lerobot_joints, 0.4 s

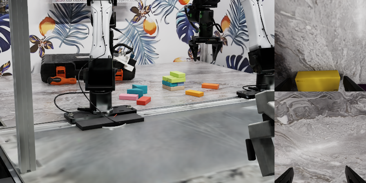R joints -1 110 87 -66 0 13, 363 -312 83, 0 0 -100, -24 -97 0, 81. L joints -26 126 94 -58 0 79, 375 128 19, 0 0 -100, -97 24 0, 80. Camera -1104 759 360, 87 -45 -23, -46 -89 0
{"right_j1.pos": -0.5, "right_j2.pos": 110.5, "right_j3.pos": 86.8, "right_j4.pos": -65.5, "right_j5.pos": 0.3, "right_j6.pos": 13.2, "right_grip.pos": 89, "left_j1.pos": -26.0, "left_j2.pos": 125.7, "left_j3.pos": 94.4, "left_j4.pos": -58.4, "left_j5.pos": 0.0, "left_j6.pos": 78.6, "left_grip.pos": 88}

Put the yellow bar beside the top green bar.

{"right_j1.pos": -0.5, "right_j2.pos": 110.5, "right_j3.pos": 86.8, "right_j4.pos": -65.5, "right_j5.pos": 0.3, "right_j6.pos": 13.2, "right_grip.pos": 89, "left_j1.pos": -26.0, "left_j2.pos": 125.7, "left_j3.pos": 94.4, "left_j4.pos": -58.4, "left_j5.pos": 0.0, "left_j6.pos": 78.6, "left_grip.pos": 55}
